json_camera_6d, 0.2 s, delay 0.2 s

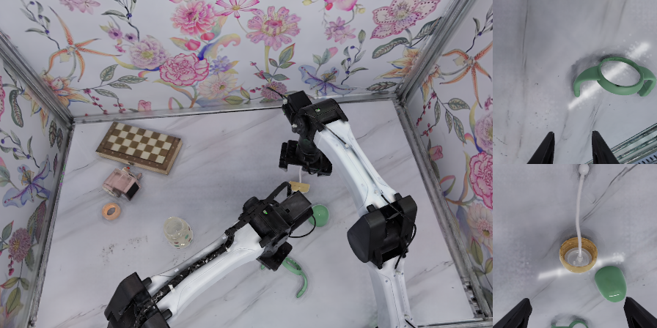R 149 16 864, 2 46 89, 98 15 -10, 81. L 44 211 776, 5 45 89, 78 54 -31, 32. Camera 902, -2 -47 -88
{"right": {"position": [0.149, 0.016, 0.864], "rotation": [0.180, -0.875, 0.450, 0.984, 0.152, -0.098], "gripper": 0.081}, "left": {"position": [0.044, 0.211, 0.776], "rotation": [0.627, -0.710, 0.320, 0.777, 0.545, -0.314], "gripper": 0.032}}

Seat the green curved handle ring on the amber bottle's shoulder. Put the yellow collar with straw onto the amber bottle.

{"right": {"position": [0.149, 0.016, 0.864], "rotation": [0.180, -0.875, 0.450, 0.984, 0.152, -0.098], "gripper": 0.080}, "left": {"position": [0.039, 0.218, 0.774], "rotation": [0.626, -0.689, 0.365, 0.780, 0.546, -0.306], "gripper": 0.032}}
